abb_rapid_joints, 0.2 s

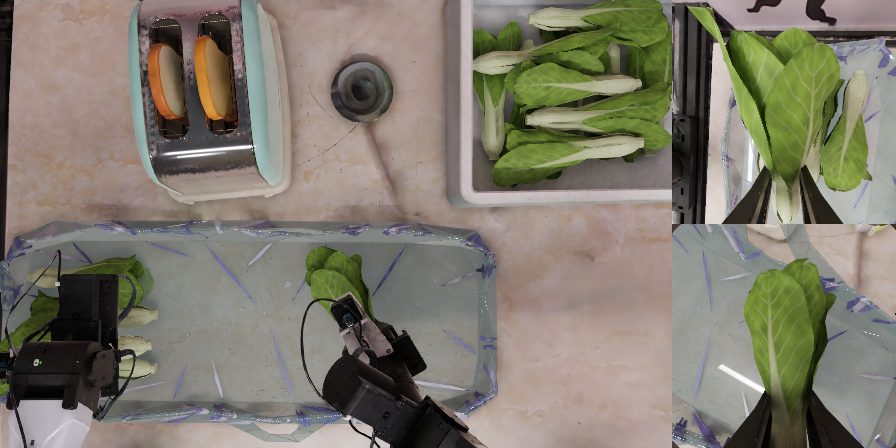R joints 56 96 59 -27 14 22, 251 -7 76, 45 23 -86, 50 -87 3, 30. L joints 0 86 58 -68 -22 -94, 225 372 97, -8 39 -92, 100 7 -6, 29. Camera 366 10 953, 4 3 -100, 0 -100 -3
T_ROB_R: MoveAbsJ [55.6,95.6,59.3,-26.5,13.7,21.8], vmax, fine, tool0;
T_ROB_R: g_MoveTo 30.0;
T_ROB_L: MoveAbsJ [0.2,85.7,58.4,-67.7,-22.3,-93.6], vmax, fine, tool0;
T_ROB_L: g_MoveTo 28.8;

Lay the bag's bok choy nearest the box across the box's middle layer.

T_ROB_R: MoveAbsJ [55.3,94.4,60.4,-27.3,12.7,20.9], vmax, fine, tool0;
T_ROB_R: g_MoveTo 25.3;
T_ROB_L: MoveAbsJ [0.8,84.5,59.4,-67.7,-23.8,-93.7], vmax, fine, tool0;
T_ROB_L: g_MoveTo 24.8;
